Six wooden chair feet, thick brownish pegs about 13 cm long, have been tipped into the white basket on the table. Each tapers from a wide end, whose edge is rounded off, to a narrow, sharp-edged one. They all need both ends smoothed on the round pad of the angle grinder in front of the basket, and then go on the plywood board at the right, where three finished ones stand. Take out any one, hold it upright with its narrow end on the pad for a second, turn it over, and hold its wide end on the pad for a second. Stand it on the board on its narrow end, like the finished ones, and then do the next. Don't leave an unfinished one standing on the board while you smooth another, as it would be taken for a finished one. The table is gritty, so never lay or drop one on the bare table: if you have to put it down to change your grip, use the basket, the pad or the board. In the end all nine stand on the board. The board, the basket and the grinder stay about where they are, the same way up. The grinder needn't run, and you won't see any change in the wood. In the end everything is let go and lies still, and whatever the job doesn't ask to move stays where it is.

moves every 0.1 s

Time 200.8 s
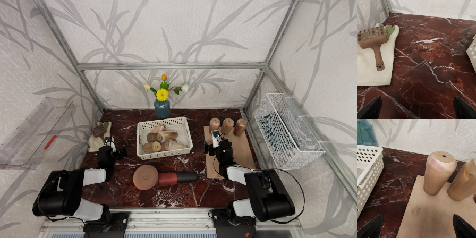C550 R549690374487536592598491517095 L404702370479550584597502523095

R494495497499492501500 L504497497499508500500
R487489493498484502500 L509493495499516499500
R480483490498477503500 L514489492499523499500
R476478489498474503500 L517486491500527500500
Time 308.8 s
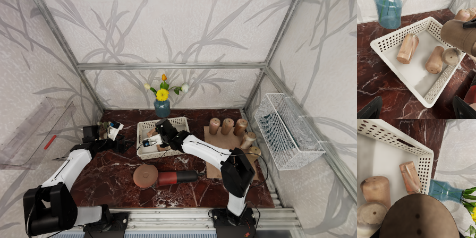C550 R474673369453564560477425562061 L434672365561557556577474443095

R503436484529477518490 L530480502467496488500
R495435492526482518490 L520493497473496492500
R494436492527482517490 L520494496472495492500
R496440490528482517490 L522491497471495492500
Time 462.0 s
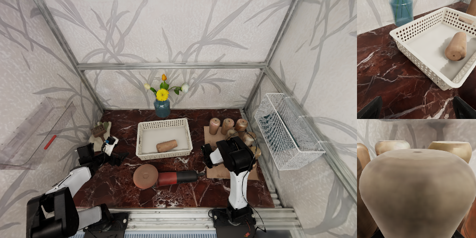C550 R588704359595506532532500405060 L421688358550548572582501443095

R499500501499500502525
R499500501500500502522
hold
R484483497500493502500
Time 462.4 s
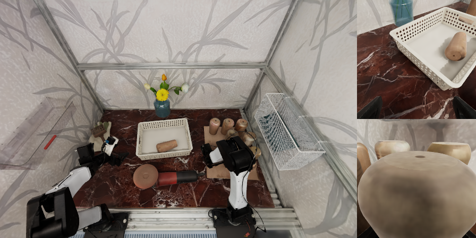C550 R588704359595506532532498405082 L421688358550548572582501443095

R469465493501486502500
R453453493500479501500
R445450496499476500500
R450465500495479498500
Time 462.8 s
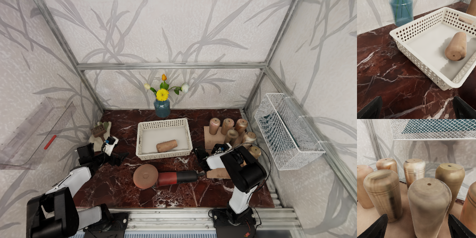C550 R573689358585505552552503415082 L421688358550548572582501443095

R457478502491482496500
R461485503490484495500
R473489503492489497500
R470488506493488498489
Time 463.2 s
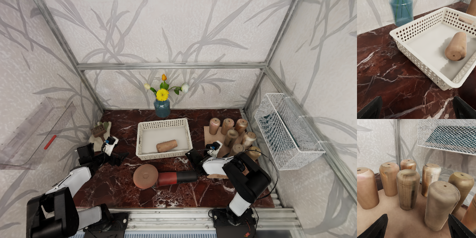C550 R561685358576504564565491424080 L421688358550548572582501443095

R465486509493487499489
R458484511493485499494
R452483514491483500500
R451484515490483499500
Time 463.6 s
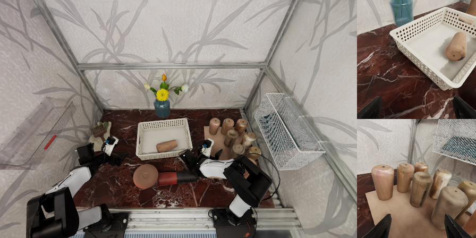C550 R550681360568505573573481434073 L421688358550548572582501443095

R455486514490484499500
R454487514488484498500
R452488514486483497500
R458490513488485498500
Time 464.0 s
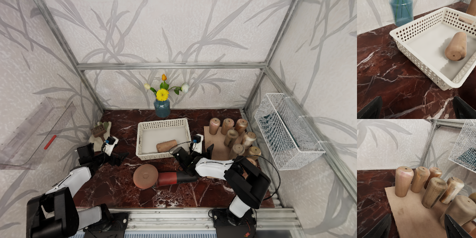C550 R537676363558509581579471446073 L421688358550548572582501443095

R458494512485483495500
R456497512482482491500
R451496513481480489500
R448495513480478489500
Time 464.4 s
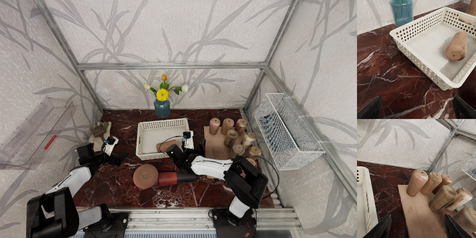C550 R525674366548515587582457463073 L421688358550548572582501443095

R451497512479478488500
R453498511479478487500
R454500510479478486500
R455502509479478486500
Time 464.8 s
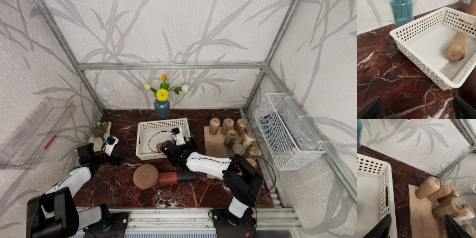C550 R514672369536525590579440485073 L421688358550548572582501443095

R457502508480477486500
R458502507480477486500
R460503506480477486500
R459503505480477486500
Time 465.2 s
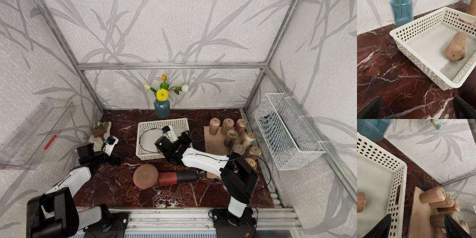C550 R504672371526536590568427509073 L421688358550548572582501443095

R460505504480476487500
R461506503479476487500
R463507503479476487500
R464507503479476487500
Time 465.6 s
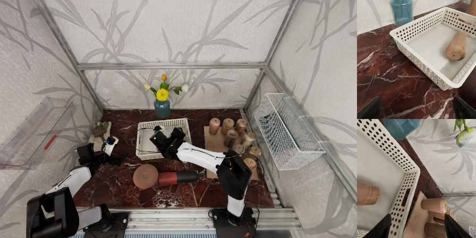C550 R495672373517548586552422534073 L421688358550548572582501443095

R467510502479476488500
R468512501479476488500
R472515501479477489500
R475518501478477490500
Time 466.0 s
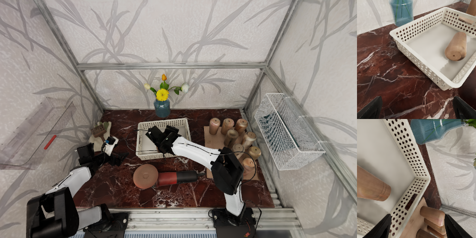C550 R489675374510561579532423556073 L421688358550548572582501443095

R481521499478477490500
R485523498477477491500
R488523496477477492500
R489523496476477494500
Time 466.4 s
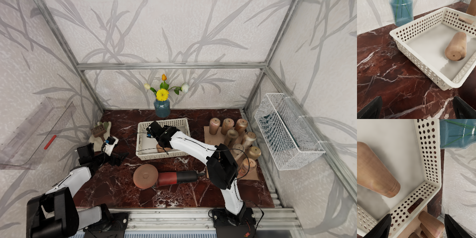C550 R488681375506575566512433574073 L421688358550548572582501443095

R489522495475476495500
R489521494475476496500
R488521492475476498500
R489521490474477499500
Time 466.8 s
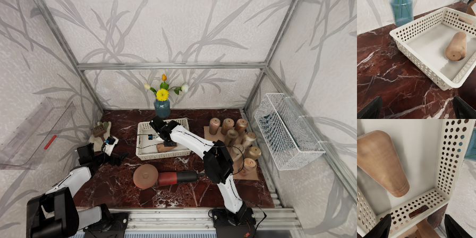C550 R488687375503587550493450586073 L421688358550548572582501443095

R489516489480481501500
R489513489480483503500
R489512488481484504500
R488511491481484504500
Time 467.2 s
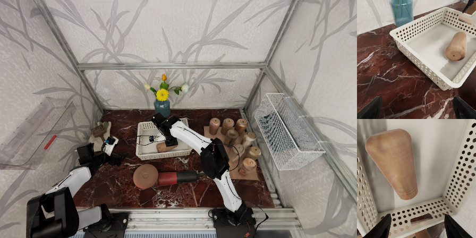C550 R488690375500593536481464591073 L421688358550548572582501443095

R489512491481484505500
R491512489480485505500
R491512488479485506500
R490508487483488506500
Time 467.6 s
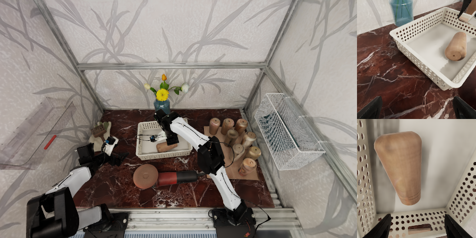C550 R488693376497597523471477593073 L421688358550548572582501443095

R490505487487491506500
R491502485490493506500
R489500488493495507500
R489500491494496507500
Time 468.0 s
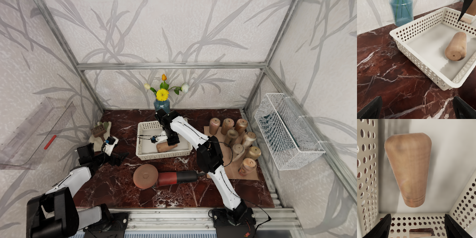C550 R489694374496598518467482593073 L421688358550548572582501443095

R489500492495497507500
R490499493496497506500
R492499495497498505500
R495499497498499503500
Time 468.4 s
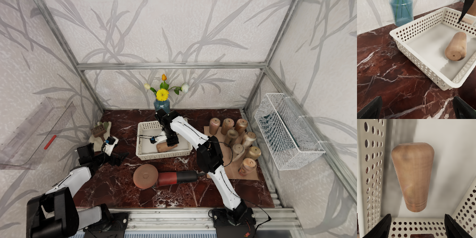C550 R487694373492599514466484593073 L421688358550548572582501443095

R497499498
R498499500
hold
hold
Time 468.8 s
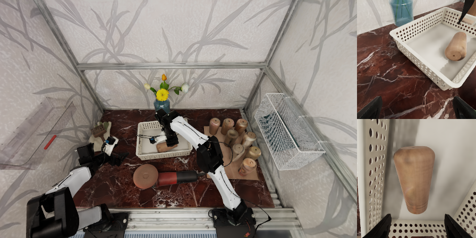C550 R486694372490599513465484593073 L421688358550548572582501443095

hold
hold
hold
hold
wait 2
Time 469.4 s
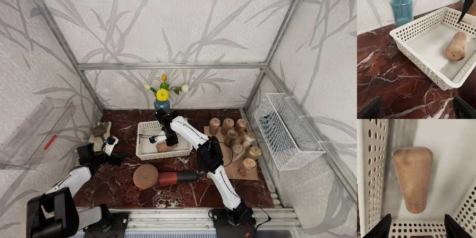C550 R486694372490599513466484592073 L421688358550548572582501443095

hold
R501510500495496501500
R500519500490493502500
R499530502491494502495
R501536502493496501495
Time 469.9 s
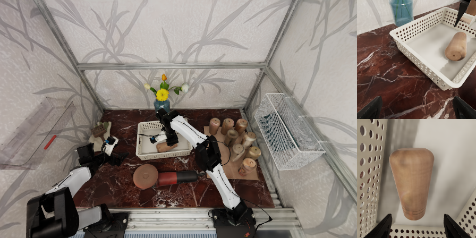C550 R486698374488599508463488592070 L421688358550548572582501443095

R501529499496497500500
R498525499
R496523501
R497524500
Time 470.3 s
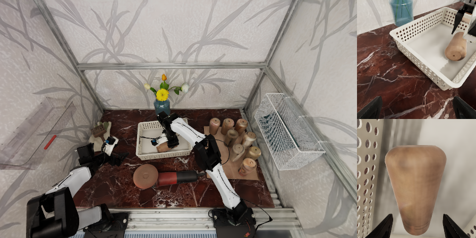C550 R486705374489599507461489592068 L421688358550548572582501443095

R497522500
R498520499
R498519499
R499518498
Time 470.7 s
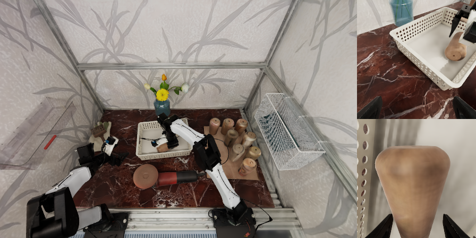C550 R485708375488599508461488591068 L421688358550548572582501443095

R499518498
R500519497
R500517497
R501515496
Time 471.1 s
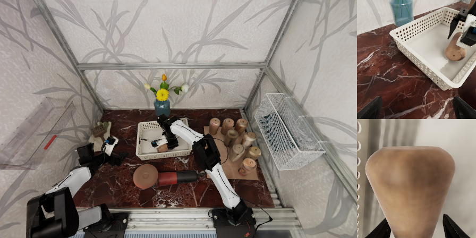C550 R485710375488599508461488591068 L421688358550548572582501443095

R501512496
R501510496
R501509496
R501509496
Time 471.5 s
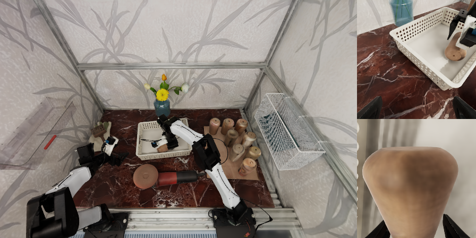C550 R485711375488599508461488591068 L421688358550548572582501443095

R501508496
R501506498
R501503499
hold
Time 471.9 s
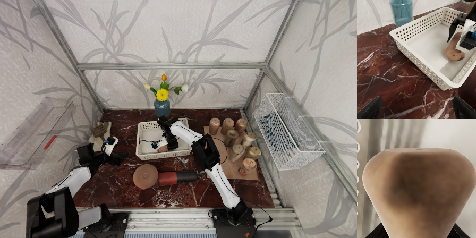C550 R485713374488599505460490591068 L421688358550548572582501443095

hold
hold
hold
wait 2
R500499501501501500460
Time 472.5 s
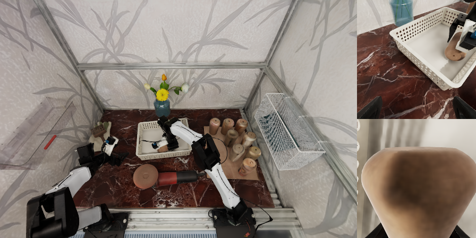C550 R485714374488599505460490591063 L421688358550548572582501443095

R500499501501501500460
R500499500500500500460
R500499500500500500460
R498482503500500500460
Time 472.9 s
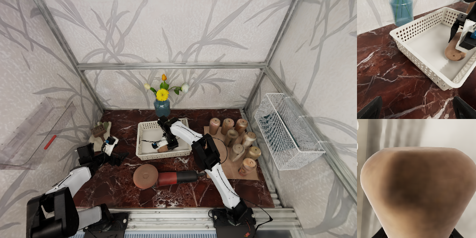C550 R485714374488599505460490591057 L421688358550548572582501443095

R495465506
R495449506
R496440504501501503490
R501442495496502509490
